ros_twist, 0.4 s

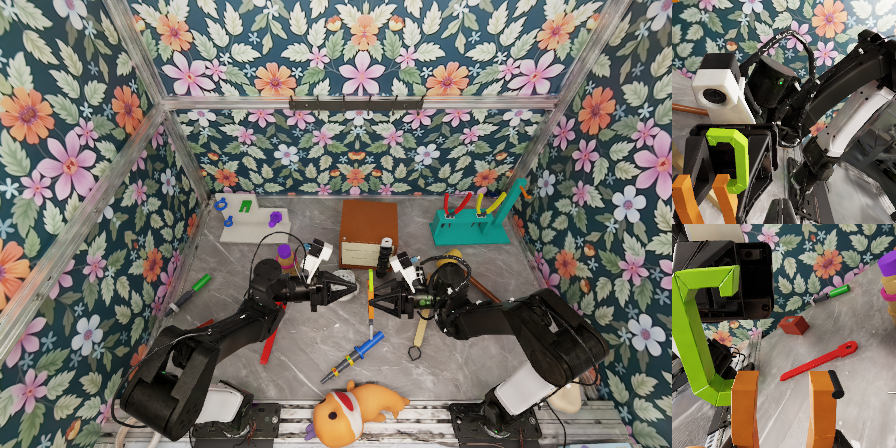R 240 -25 165, 1 100 -5, 82 -3 -58, 43. L 226 37 245, 0 -100 3, -83 2 56, 0. Camera -119 66 889, 64 1 -77, 0 -100 -1

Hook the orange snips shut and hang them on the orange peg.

right_twist: {linear: {x: -0.001, y: 0.000, z: -0.002}, angular: {x: 0.00, y: -0.01, z: 0.00}}
right_gripper: {position: 0.000}
left_twist: {linear: {x: 0.000, y: -0.007, z: 0.000}, angular: {x: 0.00, y: 0.01, z: 0.00}}
left_gripper: {position: 0.000}
